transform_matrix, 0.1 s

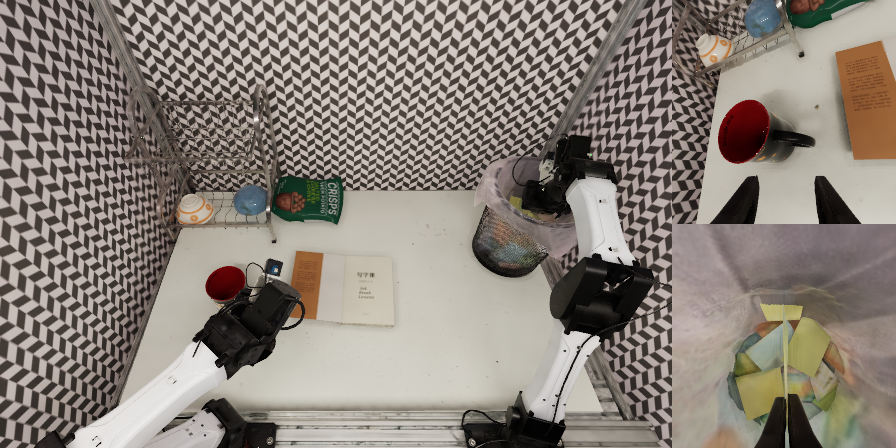R 493 -432 209, 47 -12 -87, -27 -96 -1, 0. L 246 248 180, 75 24 -61, -5 -91 -42, 37. Camera -115 69 877, 63 1 -77, 0 -100 -1
right matrix: 0.840 -0.271 0.470 0.493 -0.242 -0.963 -0.123 -0.432 0.486 -0.011 -0.874 0.209; gripper: 0.000
left matrix: 0.658 -0.046 0.752 0.246 -0.342 -0.908 0.244 0.248 0.671 -0.417 -0.613 0.180; gripper: 0.037

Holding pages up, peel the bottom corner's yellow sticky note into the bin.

right matrix: 0.864 -0.254 0.435 0.492 -0.227 -0.967 -0.115 -0.430 0.450 0.001 -0.893 0.198
left matrix: 0.710 -0.007 0.704 0.247 -0.211 -0.956 0.203 0.294 0.672 -0.292 -0.680 0.178; gripper: 0.042
